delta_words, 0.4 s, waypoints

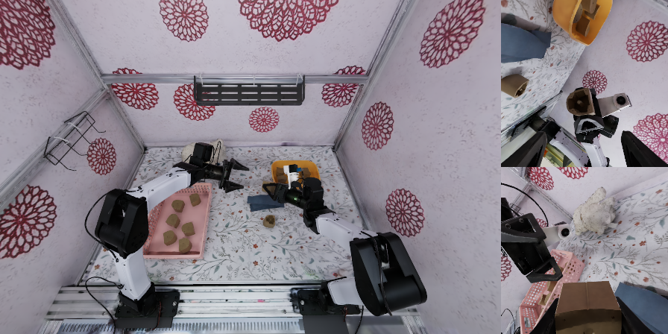R 74 625 418, -79 24 57, 54 71 45, 45. L -30 601 445, 94 33 1, 28 -81 51, 71. Camera 799, 0 77 64, 100 0 0

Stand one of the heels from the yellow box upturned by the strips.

R left 24 up 27 near 9 tipaway 9 ccw 2 tipleft 10 close 15 L right 3 down 6 near 6 tipnear 10 tipleft 6 open 1
